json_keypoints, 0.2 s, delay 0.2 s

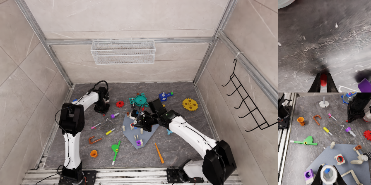R 239 -33 188, 9 77 -64, 99 -12 0, 17. L 422 219 14, 0 0 -100, -21 -98 0, 10. Camera -104 -50 896, 64 0 -77, -2 -100 -1
{"right": {"points": [227.8, -125.4, 264.8, 220.6, -31.3, 188.4, 256.9, -35.6, 188.5]}, "left": {"points": [421.2, 218.6, 134.2, 418.6, 204.6, 14.2, 424.8, 233.4, 14.3]}}

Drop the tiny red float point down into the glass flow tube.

{"right": {"points": [227.8, -125.4, 264.7, 227.6, -32.2, 188.4, 249.9, -34.8, 188.4]}, "left": {"points": [425.4, 213.5, 154.8, 432.5, 194.7, 36.1, 437.0, 214.2, 35.0]}}
